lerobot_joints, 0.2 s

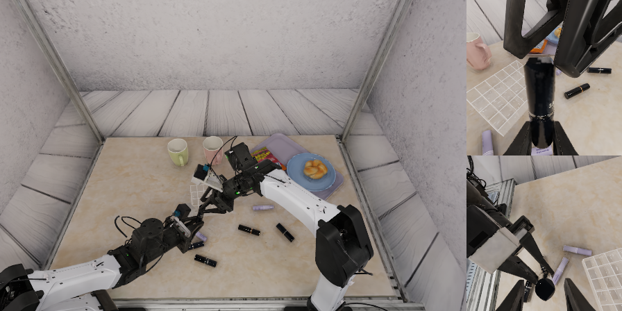R joints 35 99 83 -43 -46 -32, 268 30 208, -12 80 -59, 97 -4 -25, 41. L joints -45 67 18 29 1 0, 247 56 134, 65 -68 -34, -72 -69 0, 19. Camera -129 -57 884, 66 0 -75, 0 -100 0
{"right_j1.pos": 35.2, "right_j2.pos": 98.8, "right_j3.pos": 82.9, "right_j4.pos": -42.7, "right_j5.pos": -46.4, "right_j6.pos": -32.0, "right_grip.pos": 44, "left_j1.pos": -45.0, "left_j2.pos": 67.1, "left_j3.pos": 18.3, "left_j4.pos": 28.9, "left_j5.pos": 1.1, "left_j6.pos": -0.1, "left_grip.pos": 21}

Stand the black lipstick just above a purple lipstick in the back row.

{"right_j1.pos": 36.2, "right_j2.pos": 98.5, "right_j3.pos": 78.6, "right_j4.pos": -37.9, "right_j5.pos": -45.0, "right_j6.pos": -30.0, "right_grip.pos": 37, "left_j1.pos": -45.2, "left_j2.pos": 67.1, "left_j3.pos": 18.4, "left_j4.pos": 28.6, "left_j5.pos": 0.9, "left_j6.pos": -0.3, "left_grip.pos": 6}
